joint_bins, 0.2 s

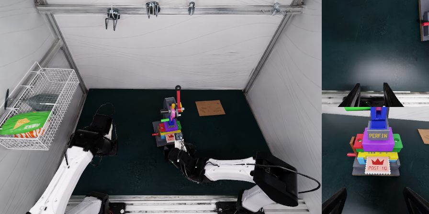R joints 62 90 40 7 40 32, 267 -27 96, 83 20 -53, 22 -98 -3, 93. L joints -12 60 60 -70 -4 -12, 215 272 180, 34 0 -94, 1 -100 0, 40. Camera -121 56 877, 64 -1 -77, -1 -100 1

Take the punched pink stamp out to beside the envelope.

126 133 128 135 128 126 255 128 128 128 128 128 128 109
